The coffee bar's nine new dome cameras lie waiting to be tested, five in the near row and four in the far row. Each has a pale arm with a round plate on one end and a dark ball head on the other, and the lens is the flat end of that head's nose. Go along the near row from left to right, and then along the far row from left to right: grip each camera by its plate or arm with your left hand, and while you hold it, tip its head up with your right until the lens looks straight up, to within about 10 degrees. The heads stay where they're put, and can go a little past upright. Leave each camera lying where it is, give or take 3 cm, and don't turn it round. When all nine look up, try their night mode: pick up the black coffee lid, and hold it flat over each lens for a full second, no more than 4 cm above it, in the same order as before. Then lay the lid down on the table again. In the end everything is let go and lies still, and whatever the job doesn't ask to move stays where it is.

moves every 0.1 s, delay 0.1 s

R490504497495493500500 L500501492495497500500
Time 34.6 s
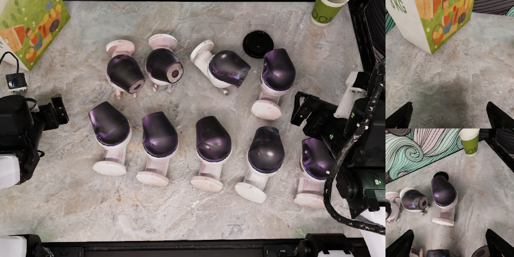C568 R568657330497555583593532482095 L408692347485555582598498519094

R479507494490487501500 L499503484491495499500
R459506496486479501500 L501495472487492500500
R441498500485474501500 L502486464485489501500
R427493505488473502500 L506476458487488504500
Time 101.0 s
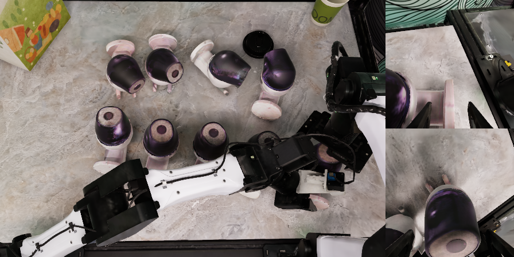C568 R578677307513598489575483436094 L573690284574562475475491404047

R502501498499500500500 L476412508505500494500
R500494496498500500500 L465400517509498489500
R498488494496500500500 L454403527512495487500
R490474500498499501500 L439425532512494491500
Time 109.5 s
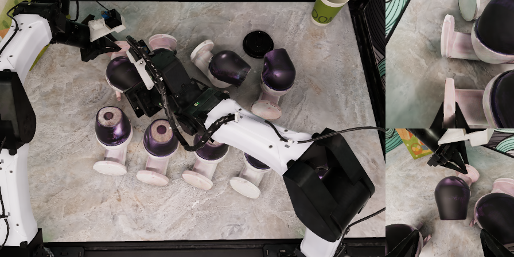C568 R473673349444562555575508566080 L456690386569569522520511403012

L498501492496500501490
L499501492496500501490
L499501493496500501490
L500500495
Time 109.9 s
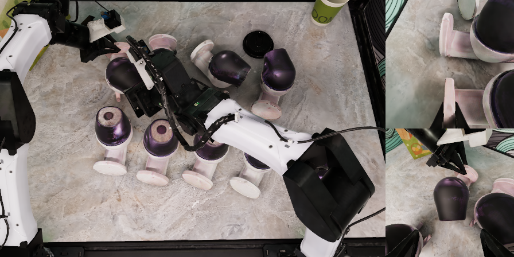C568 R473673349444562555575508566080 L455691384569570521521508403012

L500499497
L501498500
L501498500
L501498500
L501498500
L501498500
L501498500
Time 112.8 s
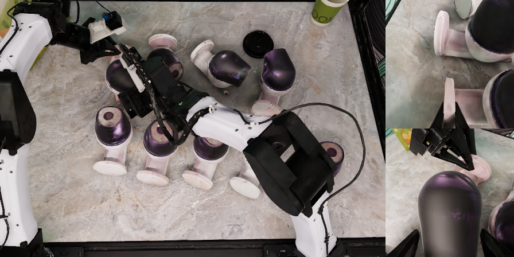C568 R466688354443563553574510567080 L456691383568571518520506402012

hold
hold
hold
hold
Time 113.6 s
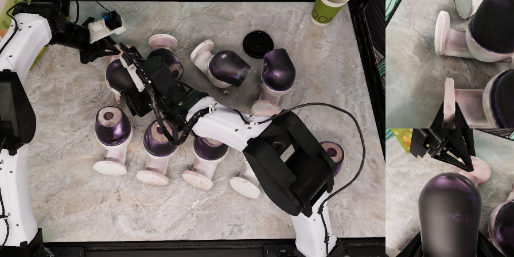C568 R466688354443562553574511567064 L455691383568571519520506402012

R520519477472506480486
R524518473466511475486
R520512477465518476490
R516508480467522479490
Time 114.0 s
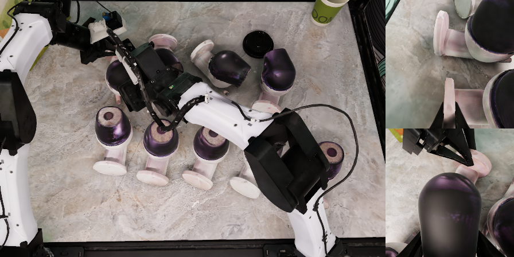C568 R466686354453577544578512561064 L456691383568571518520506402012

R505501489477519488490
R496494498486514496490
R499496497491509498490
R502498497494506500490 L502501498
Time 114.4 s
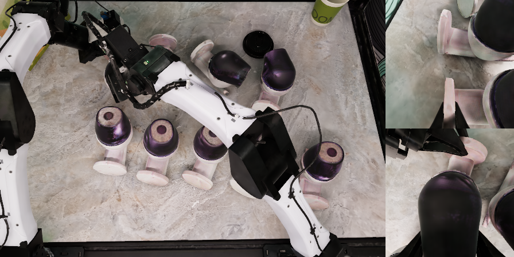C568 R463684354468588536587513547063 L454691384568571520521507403012

R503499496496504501490 L503501497
R503499496497503501490 L503501497
R504499496497502501490 L503501497
R503499496497502501490 L503501497
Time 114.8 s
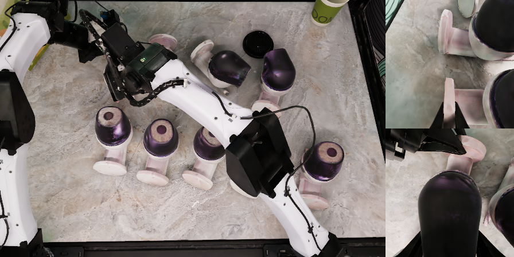C568 R463684354469588535589513544063 L454691384568571520521507403012

R503499496497502500490 L503501498
R503499496 L502501498
R502499496 L502500498
R502498497
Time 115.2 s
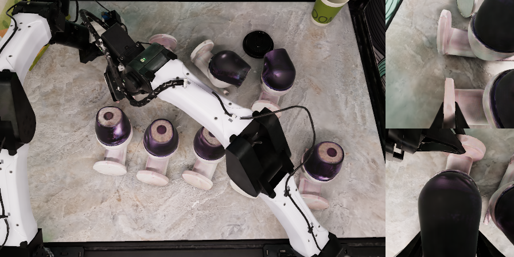C568 R463684354469589535589514542063 L455691384567571520520508402012

R501498497
R501498497
R501498497
R500499498
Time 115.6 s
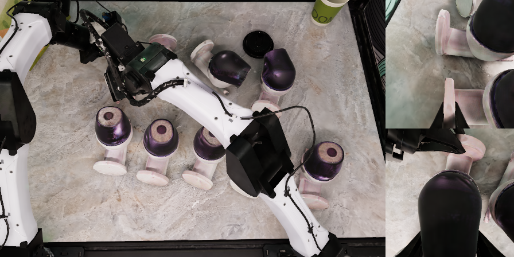C568 R464684354470589534590515542063 L455691383567572519520507402012

R500499499
hold
R491483505503504512518
R482467511507509523518
R481462515508515534517
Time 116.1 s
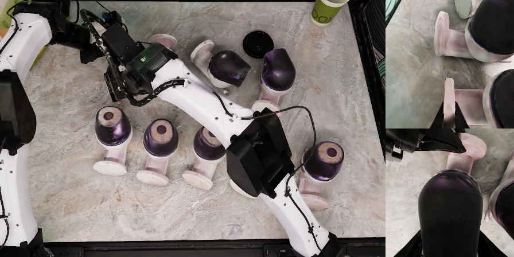C568 R463684352468589533590518540073 L456690383569570518520506402012

R483456523511519541500 L496504501500498503490
R487460524511523543500 L494506501500498504490
R489463525510525544500 L494506501500498504490
R491473521508528542500 L495503502500498504490
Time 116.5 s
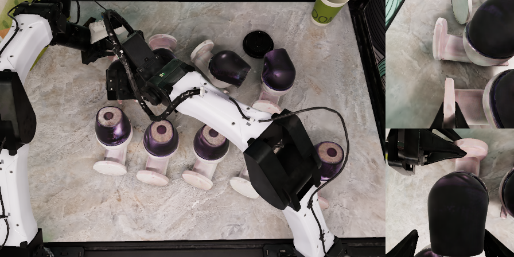C568 R462681352449577539586545523083 L457690383571568518519505402012

R493480517506529540500 L496501502501498504490
R496489514504526530500 L496501502500499503490
R500494513504522521500 L497500501
R498489511506514513500 L498499501
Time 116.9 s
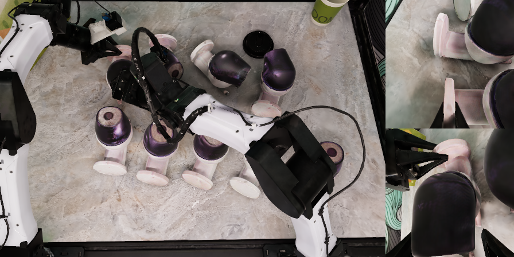C568 R463685352441564549573568499083 L456691383570569518520506402012

R499489508507508506500 L498498501
R500487509508505503500 L498498502
R501488509508504501500 L498498502
R503491507507504500465 L499499501
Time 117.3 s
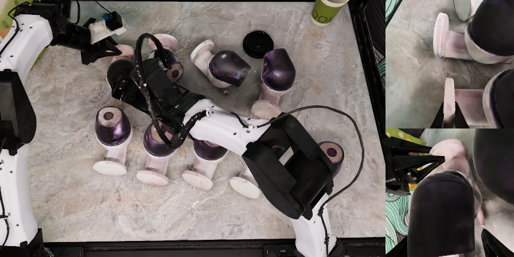C568 R463686352440561552569572494083 L456691383569570519520506402012

R504495505505503499465
R510502502498503494482 L502498499
R515508499491501489486 L502498499
R517508496482499484486 L502498500
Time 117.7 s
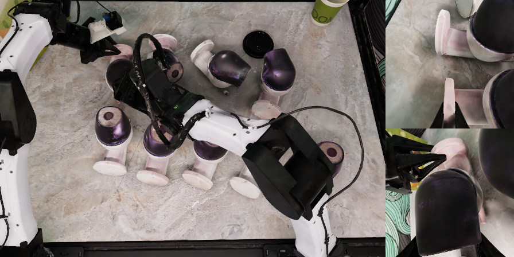C568 R462685352440562551568573493063 L455691383568571519520506402012

R520509494476497480486 L501498501
R518509496475496480490 L500499502
R517511498477495480490 L499501503
R514510501481495483490 L498502503
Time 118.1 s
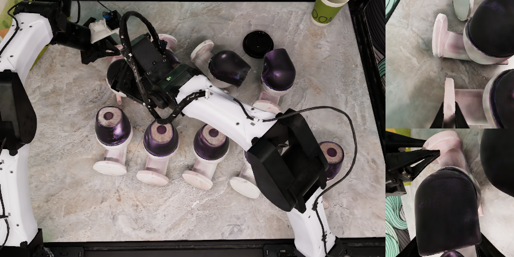C568 R463681352448579532578559480063 L456690382569571517520504402012

R511507504484495485490 L499502502
R504502511492496490490 L499502502
R497497516500497495490 L498503501
R498498514503498498490 L499503499
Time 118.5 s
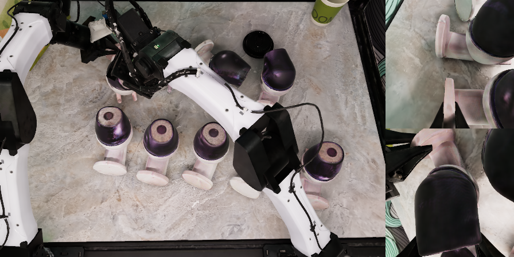C568 R462680354454587520583550476063 L456690383569570519521506402012

R500499513505499499490 L501503498
R500499512506499500490 L502503497
R500499512506499500490 L502503497
R500499512506499500490 L501503497
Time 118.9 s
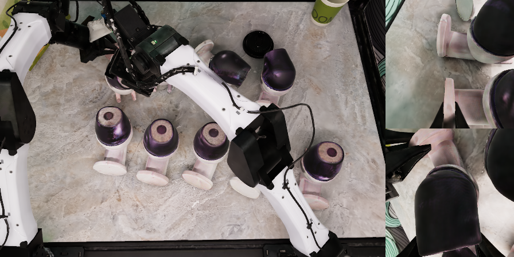C568 R462680354455587518584548475063 L456690384569570519521506402012

R500499512506499500490 L501503497
R500499512506499500490 L501503498
R500499512505499500490 L501503498
R500499511505500500490 L500503497
R499499510504501501490 L500503497
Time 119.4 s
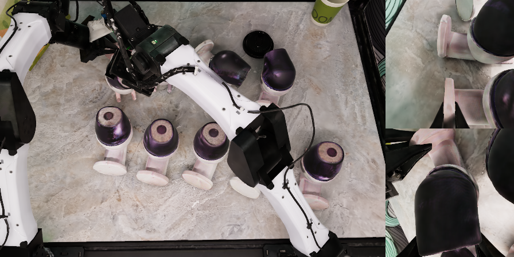C568 R462680354455587518585548478063 L456690384569570520520508402012

R499498509504501501490 L500503497
R499497509504501501490 L500502497
R499497509503501501490 L499502497
R499497509503502501490 L499502497
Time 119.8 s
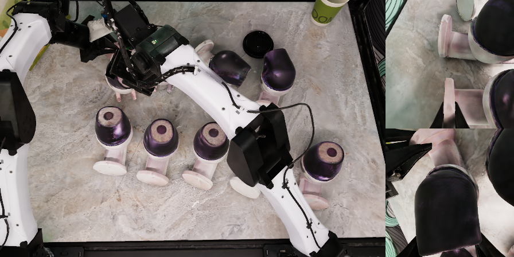C568 R462680354455587518585548478063 L455690384569570520520508402012

R499497508503502501490 L500502496
R500496507503502501490 L501502496
R500497507502502501490 L501502495
R500497506502502501490 L501502495
R500497506502502501490 L501502496
R500497506502502501490 L501502496
R500497506502502501490 L501502496
R500497506 L501502496
R500497506 L501502496
R500497506 L501502496
R500497505 L501502496
R500497505 L501502496
